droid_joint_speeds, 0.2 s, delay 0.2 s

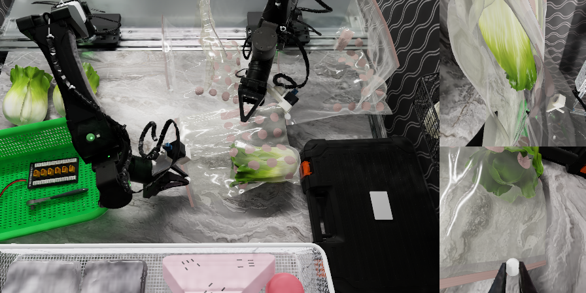R joints 22 147 122 -38 -47 -71, 487 26 56, 2 79 -61, 96 15 23, 14. L joints -23 93 10 64 -4 -89, 332 183 78, 90 -29 -33, 30 -15 94, 35. Camera 677 113 716, -38 0 -92, 1 100 0

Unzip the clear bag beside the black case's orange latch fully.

[-0.01, 0.22, 0.42, -0.19, -0.01, -0.01, 0.90, 0.00, 0.00, 0.00, 0.00, 0.00, 0.00, 0.69]
